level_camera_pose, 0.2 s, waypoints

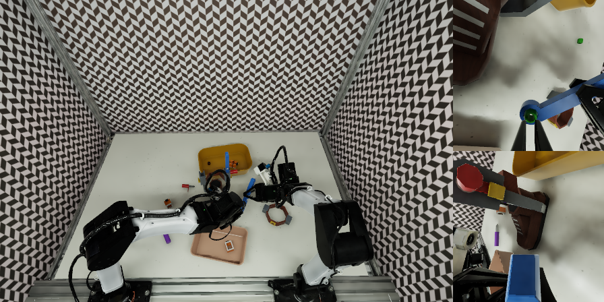R 75 794 429, -82 53 22, 57 76 31, 12. L 28 811 370, 41 76 51, 71 -62 33, 8. Camera 892, -1 77 63, 100 1 0
R519699357418553522557576531012 L507703342541576551571438533008

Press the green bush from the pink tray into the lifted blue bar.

R519698357418553522557576531000 L507703343542576550572439533007
